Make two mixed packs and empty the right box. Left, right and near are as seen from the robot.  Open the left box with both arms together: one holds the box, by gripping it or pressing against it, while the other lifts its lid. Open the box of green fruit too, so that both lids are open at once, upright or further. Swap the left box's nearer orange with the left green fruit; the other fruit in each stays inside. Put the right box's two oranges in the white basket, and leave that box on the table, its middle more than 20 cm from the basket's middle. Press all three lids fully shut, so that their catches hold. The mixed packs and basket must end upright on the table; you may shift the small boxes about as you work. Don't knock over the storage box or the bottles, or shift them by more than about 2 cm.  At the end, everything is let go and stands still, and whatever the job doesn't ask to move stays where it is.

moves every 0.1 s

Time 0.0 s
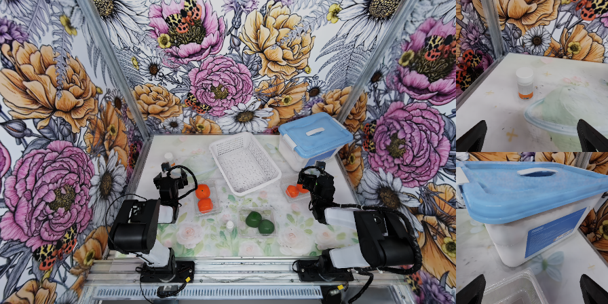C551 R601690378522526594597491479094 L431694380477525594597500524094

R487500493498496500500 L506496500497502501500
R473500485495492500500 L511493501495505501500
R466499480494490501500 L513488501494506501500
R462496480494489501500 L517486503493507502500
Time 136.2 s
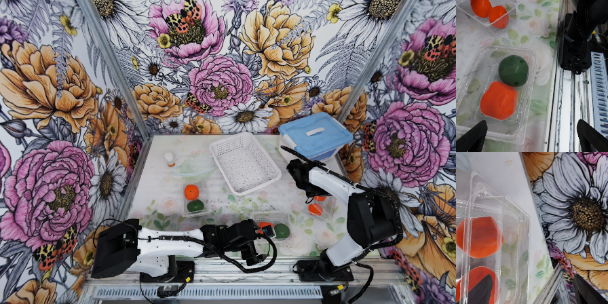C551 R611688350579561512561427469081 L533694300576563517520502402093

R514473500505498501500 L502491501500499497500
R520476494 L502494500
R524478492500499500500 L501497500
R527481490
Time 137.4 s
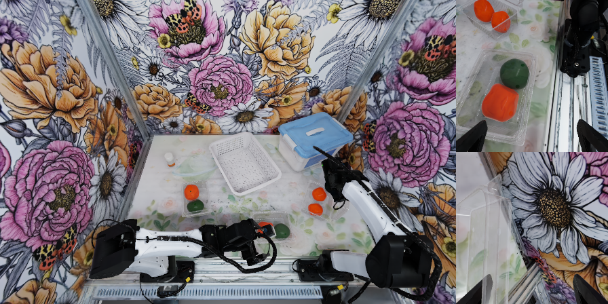C551 R630676337579560510560426471081 L533692300577562517521502402093

R504500510505497501500
R504501510505497502500
R504501510505498502500
R505502509505498502500
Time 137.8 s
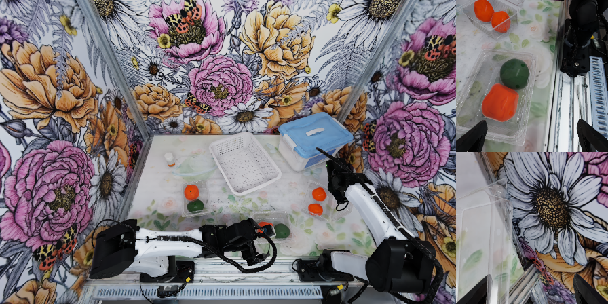C551 R633676336580560510560425472081 L533692300577562517521501402093

R503502510505498502500
R500502511506498502500
R499501513506498503500
R498501513506498503500
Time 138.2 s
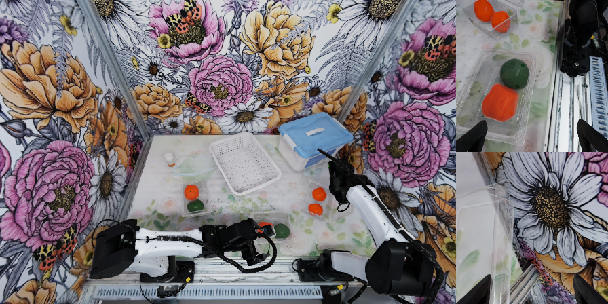C551 R634676336580560510560425472081 L533692300577562517521501402093

R498501513506498503500
R497500513506498502500
R498500511506499502500
R499500508504499501500
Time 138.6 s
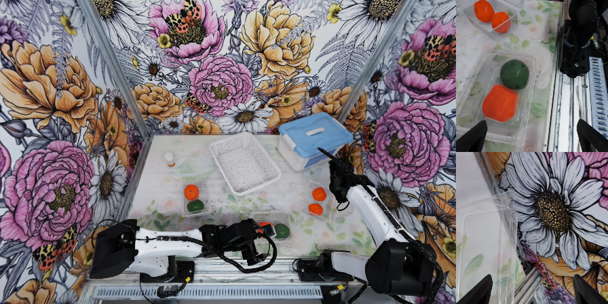C551 R634677338579560512561427470081 L534692300577562517521502402093

R499500505
R499500502
hold
hold
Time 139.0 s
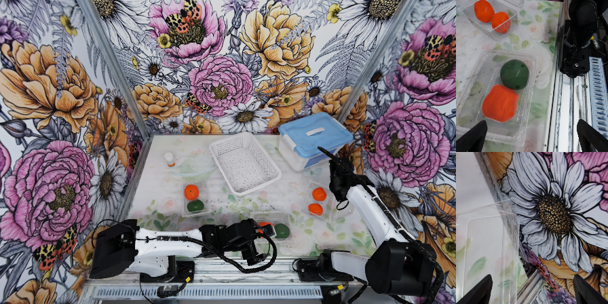C551 R633677339578561514562428469081 L534692300577562517521502402093

hold
R488492506
R477483514498500500500
R470481518494497505500
R471484516492496510500
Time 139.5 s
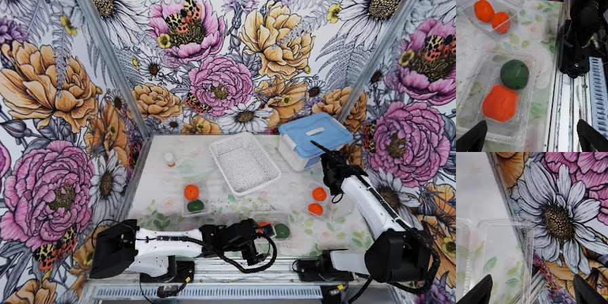C551 R626672346576563517565429473081 L534692300577562517521502402093

R475496508488494514500
R475505505486492517500
R475512506484490518500
R474515508484488519500
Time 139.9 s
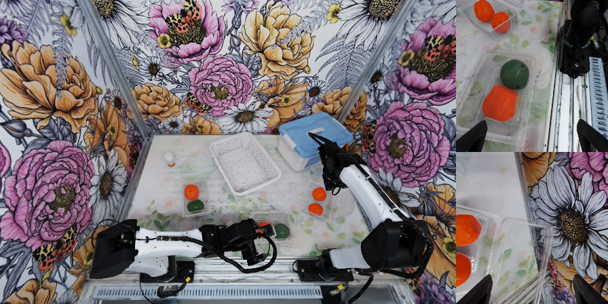C551 R620673349564576515577438484081 L534692300577562517521502402093

R474517510484487520500
R475518510484486520500
R476519510485486520500
R478519509485486521500
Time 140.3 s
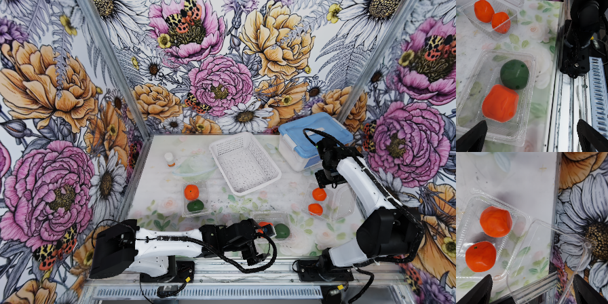C551 R613678354546588512588453502081 L534692300577562517521502402093

R480521510486486521500
R480522511487486521500
R484525506487487520500
R487525502488488518500
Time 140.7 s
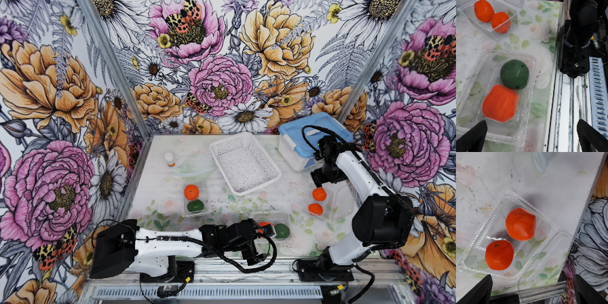C551 R609686357528596505594472517081 L534692300577562517521502402093

R490522500489490515500
R491516500492492511500
R494514500495494508500
R497512500498496505500
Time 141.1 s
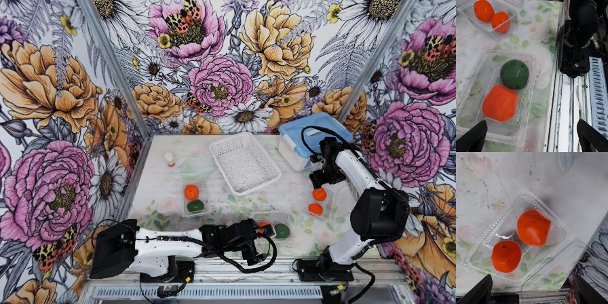C551 R607690357519598501595481525081 L534692300577562517521502402093

R499513499499498503500
R500514497498499502500
R501512498
R501511499500500502500
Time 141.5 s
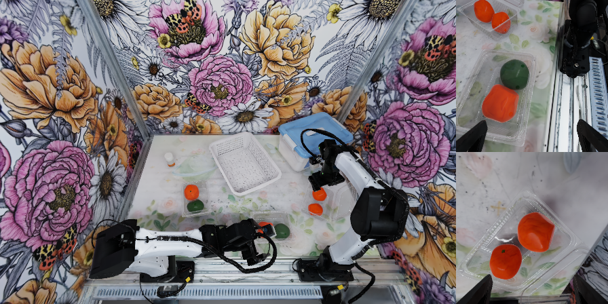C551 R607694357518598501595482526081 L534692300577562517521502402093

R501510498
R501507498
R500502498
hold
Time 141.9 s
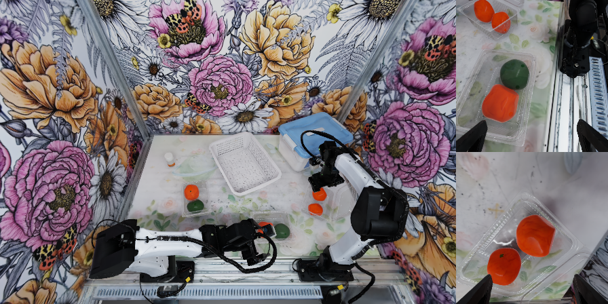C551 R608696358518598502595482525081 L533692300577562517521502402093

R499501497
R499501497
R499501496
R499500497
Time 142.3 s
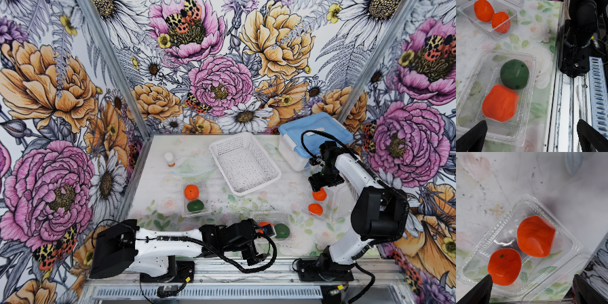C551 R608696358517599502595483525081 L533692300577562517521502402093

R500500498
hold
hold
hold
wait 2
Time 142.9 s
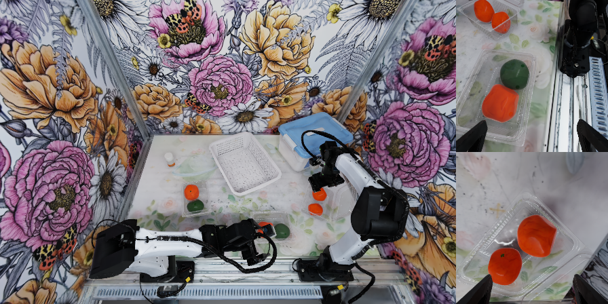C551 R608696357517599502595484526081 L533692300577562517521502402093

hold
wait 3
R500500501500504500500
R500500501501508499500
R500500501501512499500
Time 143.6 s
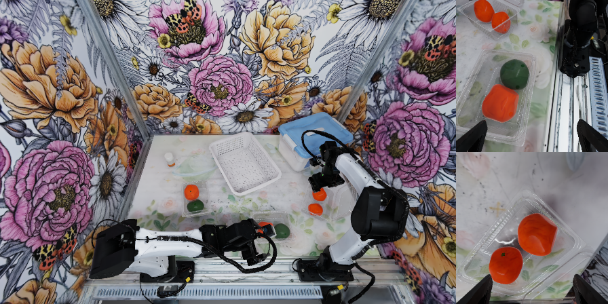C551 R608696357516599501596484523081 L533692300577562517521502402093

R500500502501515499500
R499501503501516499500
R499501504501516498500
R500501504502516498500
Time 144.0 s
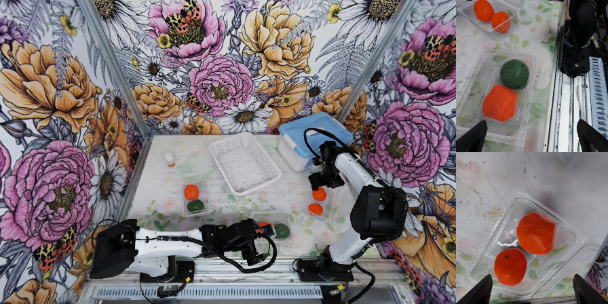C551 R608696357516599499598484511081 L533692300577562517521502402093

R501500504502516498500
R501499504502517497500
R501500504501517497500
R501500504501517497500
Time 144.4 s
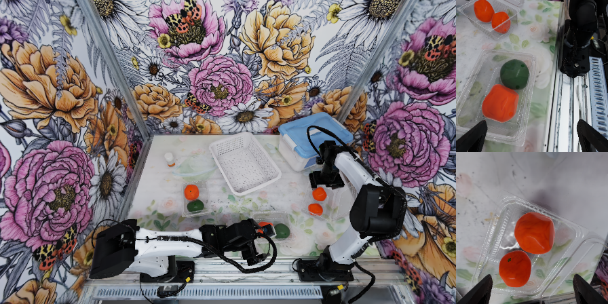C551 R608696357517599498598483493081 L533692300577562517521502402093

R500500504501516497500
R500500504501516497500
R500500503501516497500
R500500503501516497500
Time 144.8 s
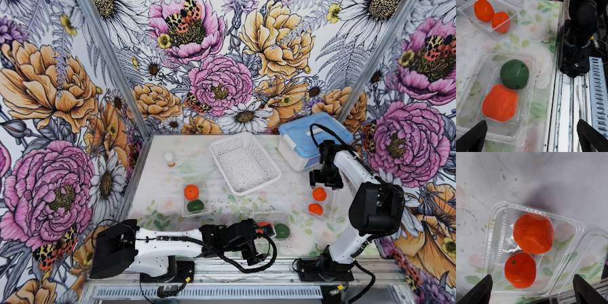C551 R608696357517598496596483478081 L533692300577562517521502402093

R500500503501516497500
R500500504501516496500
R500500504501516496500
R500500503501516496500
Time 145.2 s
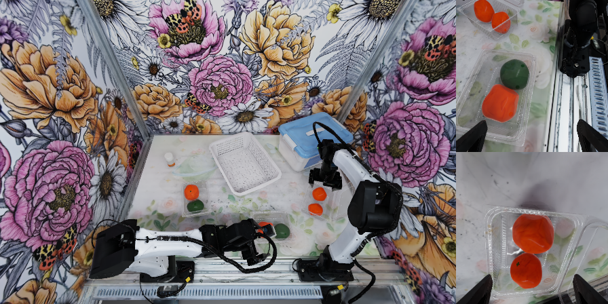C551 R608696358517598495592482466081 L533692300577562517521502402093

R500500503501516496500
R504515502501512497500
R507530501500507497500
R508531501500504497500
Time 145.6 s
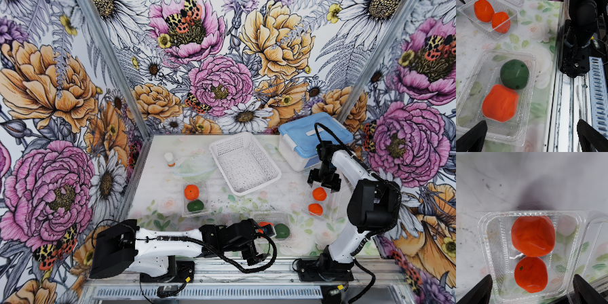C551 R607700357517598492588481456081 L533692300577562517521502402093

R508531502500502497500
R509527506502502497500
R509525506503502497500
R508525505502501497500
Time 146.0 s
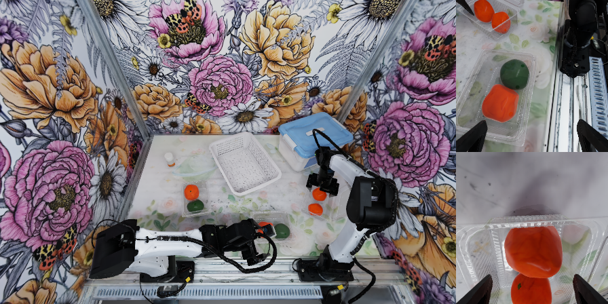C551 R609708357517598492587481455081 L533692300577562517521502402093

R508522505501501497500
R508521505
R508521504
R508522502
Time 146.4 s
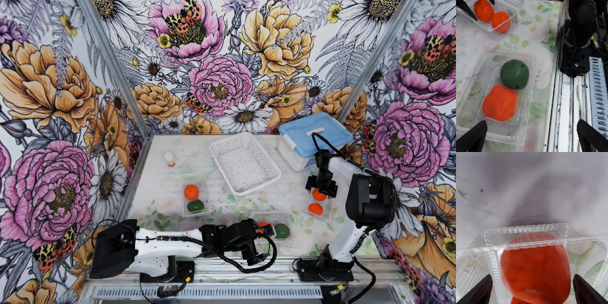C551 R610713357517598492586481453081 L533692300577562517521502402093

R507519502
R507517503
R506512503
R505509502
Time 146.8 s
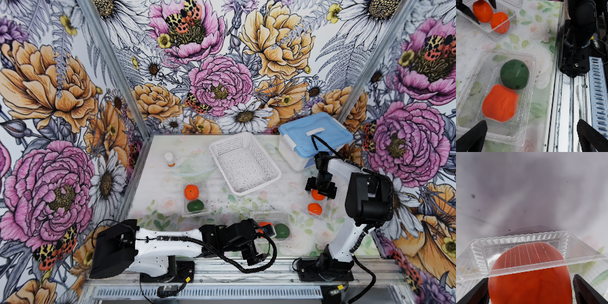C551 R611716358518598493586481453081 L533692300577562517521502402093

R505507501500499498495
R504506500500499498495
R504505499499500498491
R503503499500500498491
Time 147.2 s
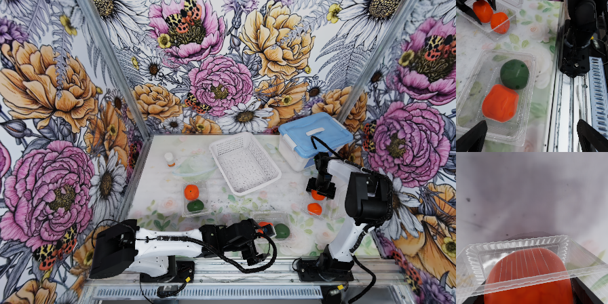C551 R611718358519598493586480454071 L533692300577562517521502402093

R502501500500500499491
R501500500500500499491
R500499500500500500491
R500499500500500500491
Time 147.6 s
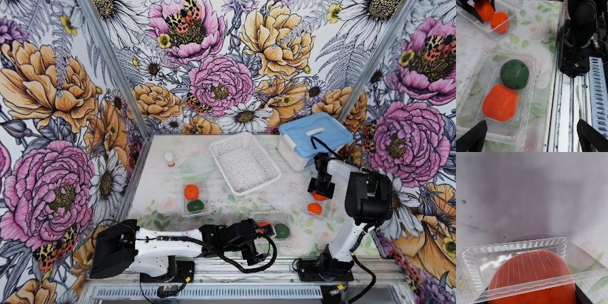C551 R612718358520598493586479454058 L533692300577562517521502402093

R499499500500500500491
R499499500500500500491
R499499500500500500491
R499499500500500500495
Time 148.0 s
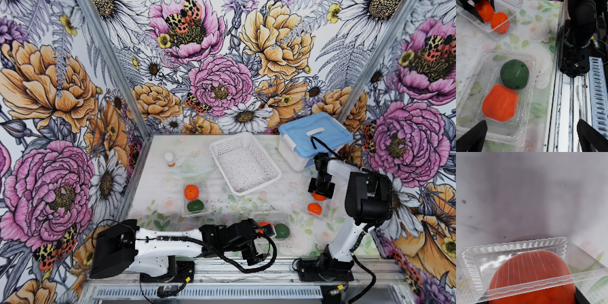C551 R612718358520598493586479454056 L533692300577562517521502402093

R499499500500500500495
R498491501500500500495
R496483501500500500506
R494470502
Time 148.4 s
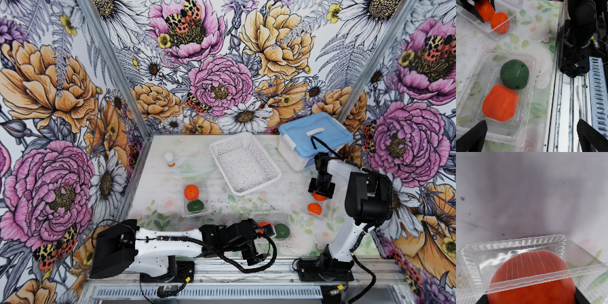C551 R612717357520598491586479454056 L533692300577562517521502402093

R492459504
R489443504
R485431503
R489446499
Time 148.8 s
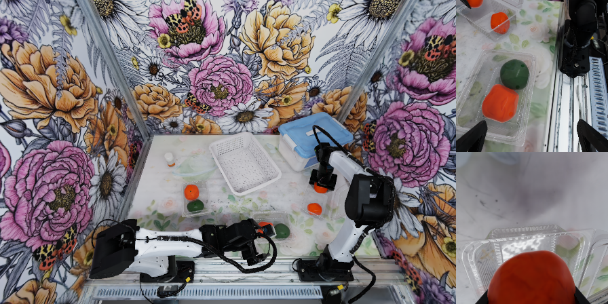C551 R609702362520598495587480454056 L533692300577562517521502402093

R493467493
R497487487497501500500
R498493490497501500500
R498493495
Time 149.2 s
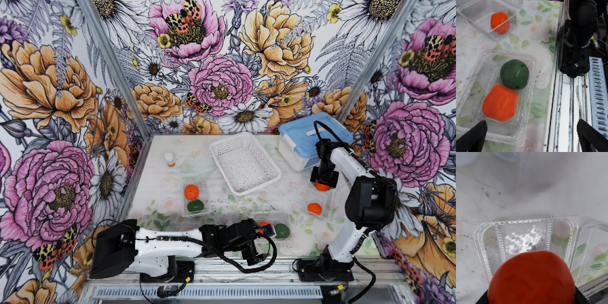C551 R608698360520598492586479454056 L533692300577562517521502402093

R498494498
R498494501
R499494502
R500496503
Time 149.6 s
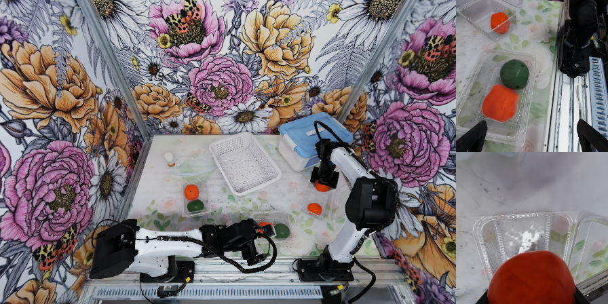C551 R608697359520598491586478454056 L533692300577562517521502402093

R500498503
R500499502
hold
hold
R480487501507500502500
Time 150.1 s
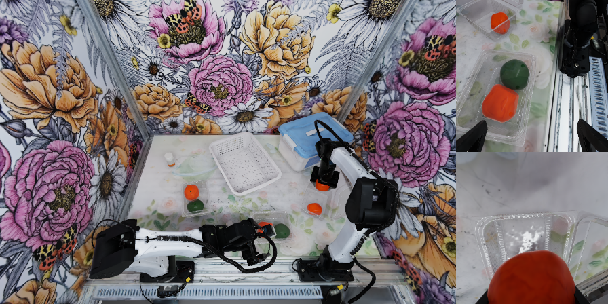C551 R608696359520598492586479454056 L533692300577562517521502402093

R460474500514500503500
R450470501515499504500
R451477500511500505500
R457488501505502506500
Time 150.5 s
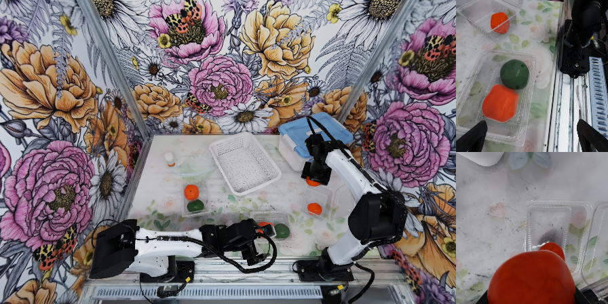C551 R592685360518598509589488455056 L534692300577562517521502402093

R471497502501503505500
R470496505500502505500
R465497506499500505500
R457497508499498505500
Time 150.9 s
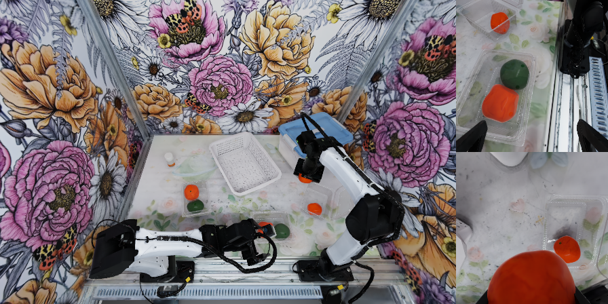C551 R582681362515598514589493455056 L534692300577562517521502402093

R466502506498499504500
R468505506497499503500
R466505508497499503500
R459504512497498503500
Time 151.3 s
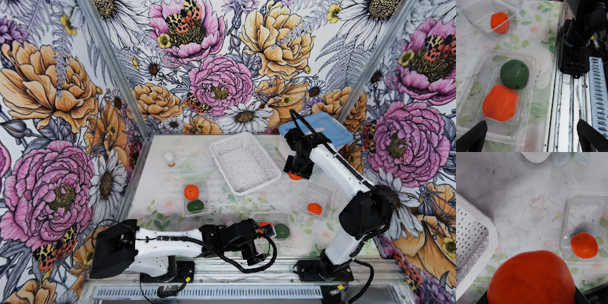C551 R573679364512598515590495458056 L534692300577562517521502402093

R466505509497498503500
R466506509497498503500
R466507508497499503500
R460506512498498503500
